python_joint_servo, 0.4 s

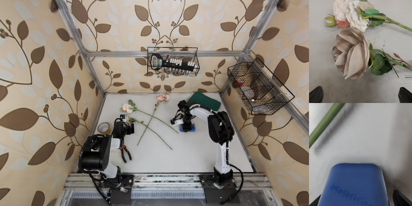R joints 22 123 89 -57 2 -69, 368 -160 19, 0 -2 -100, 100 2 0, 78. L joints -2 90 22 32 0 -2, 364 288 52, 82 -4 -57, -3 -100 3, 93. Camera -126 65 905, 64 1 -77, 0 -100 -1
right.servo_j([0.380, 2.148, 1.556, -0.990, 0.029, -1.200])
right.gripper.move(0.078)
left.servo_j([-0.036, 1.565, 0.383, 0.561, -0.008, -0.027])
left.gripper.move(0.093)

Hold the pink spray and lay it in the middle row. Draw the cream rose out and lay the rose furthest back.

right.servo_j([0.377, 2.125, 1.592, -1.054, 0.011, -1.207])
right.gripper.move(0.079)
